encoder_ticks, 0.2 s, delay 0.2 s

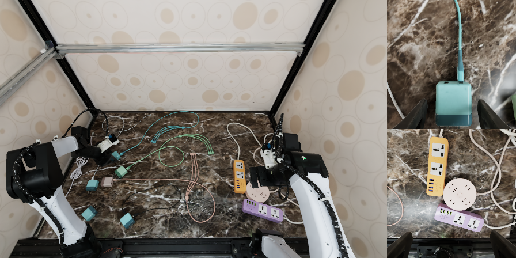R joints -7 62 63 -76 -2 -8, 202 -327 189, 25 0 -97, 1 -100 0, 95. L joints 18 116 72 -34 28 64, 406 355 25, 33 -39 -86, -75 -66 1, 62. Camera -60 -58 798, 64 -1 -77, -1 -100 0
1967,2758,2765,1182,2029,1961,95,2252,3362,2870,1658,2365,2775,62

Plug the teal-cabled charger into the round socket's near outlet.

1967,2758,2765,1184,2029,1961,95,2245,3363,2858,1671,2353,2766,62
